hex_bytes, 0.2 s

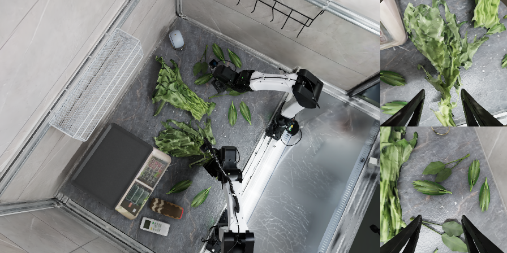R 143 1217 513, -29 82 49, 74 -13 66, 73. L 96 1205 114, -33 88 33, 72 1 70, 66. Camera 1312, 0 98 22, 100 0 0

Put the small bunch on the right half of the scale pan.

7E5AEC85B7D06369794607F27FD80280980A801510
